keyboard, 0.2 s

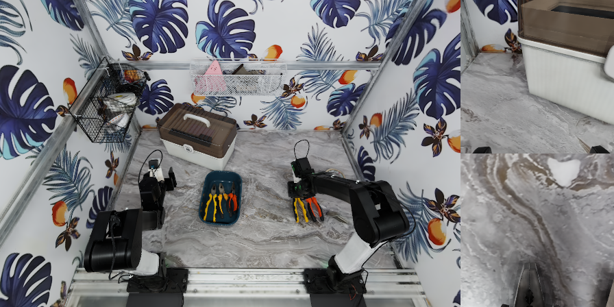R 296 862 478, 5 93 36, 100 -5 0, 27. L -275 749 514, -9 23 97, 100 0 9, 63. Camera 882, 0 78 63, 100 -1 0

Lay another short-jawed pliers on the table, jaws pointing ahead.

R> x27
